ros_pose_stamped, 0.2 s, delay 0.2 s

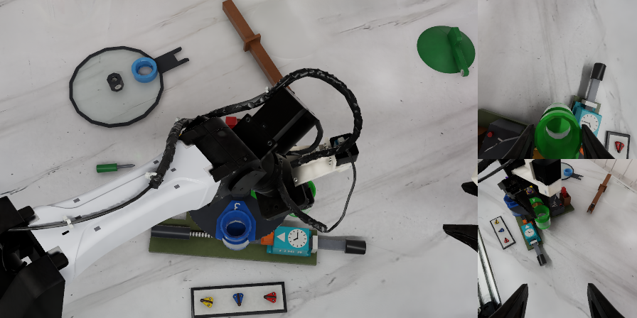R 198 -280 221, 42 66 -62, 85 -53 1, 59. L 264 -85 126, 10 -50 -86, -97 -22 1, 44. Camera -10 16 853, 41 -1 -91, -1 -100 1
right_pose: {position: {x: 0.1985, y: -0.2802, z: 0.2213}, orientation: {x: -0.786, y: -0.438, z: -0.383, w: 0.208}}
right_gripper: {position: 0.0594}
left_pose: {position: {x: 0.2637, y: -0.0854, z: 0.1262}, orientation: {x: 0.755, y: -0.599, z: 0.205, w: 0.171}}
left_gripper: {position: 0.0443}

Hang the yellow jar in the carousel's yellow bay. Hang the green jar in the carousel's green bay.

right_pose: {position: {x: 0.1985, y: -0.2800, z: 0.2215}, orientation: {x: -0.786, y: -0.438, z: -0.383, w: 0.208}}
right_gripper: {position: 0.0603}
left_pose: {position: {x: 0.2638, y: -0.0835, z: 0.1292}, orientation: {x: 0.752, y: -0.600, z: 0.210, w: 0.172}}
left_gripper: {position: 0.0000}
